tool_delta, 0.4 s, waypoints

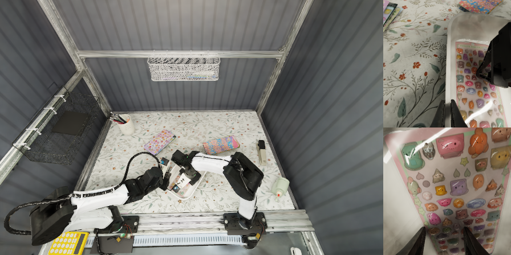R -11 856 336, -4 100 8, -74 -8 67, 48. L -123 810 339, 45 65 61, 85 -10 -51, 6. Camera 876, 0 77 64, 100 0 0

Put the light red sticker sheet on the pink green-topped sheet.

R501511497495501501499 L500500500500500501494
